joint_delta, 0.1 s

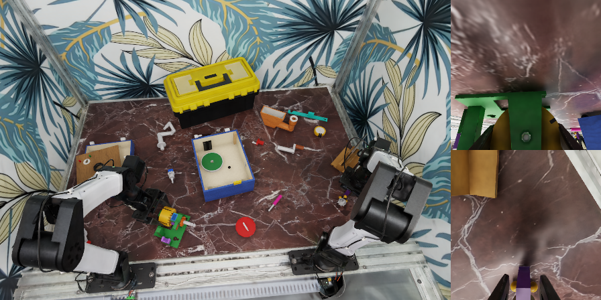R joints -35 86 46 -43 -1 6, 211 -450 33, 9 -5 -99, -65 -76 -2, 32. L joints -11 84 40 -49 30 -77, 174 183 42, -16 -49 -86, 92 -39 5, 60. Camera -139 -7 882, 55 -3 -84, -8 -100 -1

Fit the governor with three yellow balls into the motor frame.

R501514500507503505500 L500500500500500500459
